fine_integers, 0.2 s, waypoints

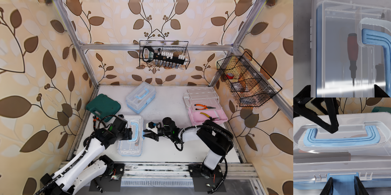R 204 76 93, 3 95 -31, 100 -4 -4, 25. L 188 204 128, 45 -18 -87, -2 -98 19, 77. Camera -130 60 882, 64 1 -77, 1 -100 0
20376,7550,9305,-14831,-13781,-10353,2462,18790,20398,12800,28709,423,6899,7718

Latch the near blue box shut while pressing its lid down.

20453,6541,11904,-14628,-13966,-10531,2360,16981,21128,10546,29401,420,5506,6342
